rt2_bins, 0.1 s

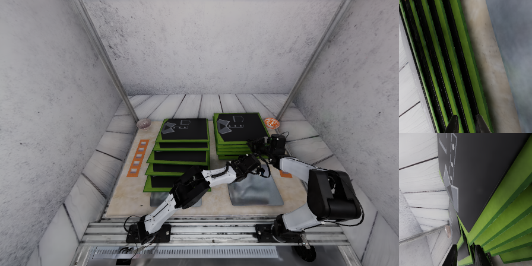R 442 -238 138, 77 47 -44, -40 -17 -90, 21. L 360 -205 68, 74 -35 -57, -53 23 -82, 15. Camera -59 61 801, 66 0 -75, 0 -100 -1

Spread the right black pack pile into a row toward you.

0 128 128 128 128 128 128 198 128 128 127 128 128 128 214
